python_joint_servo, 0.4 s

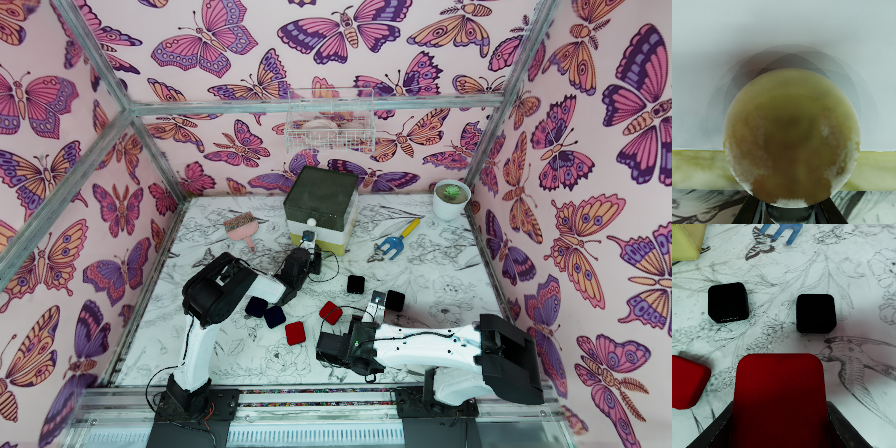R joints 75 77 45 -61 47 94, 167 -151 109, 68 -22 -69, -31 -95 0, 55. L joints -37 127 58 44 -18 -7, 457 19 33, 88 -28 -38, -30 -95 0, 29. Camera -126 -66 895, 63 1 -78, -1 -100 -2
right.servo_j([1.311, 1.341, 0.788, -1.070, 0.817, 1.649])
right.gripper.move(0.055)
left.servo_j([-0.651, 2.209, 1.011, 0.776, -0.323, -0.124])
left.gripper.move(0.029)

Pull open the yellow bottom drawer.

right.servo_j([1.311, 1.343, 0.791, -1.066, 0.815, 1.647])
right.gripper.move(0.051)
left.servo_j([-0.689, 2.114, 0.893, 0.746, -0.348, -0.164])
left.gripper.move(0.018)
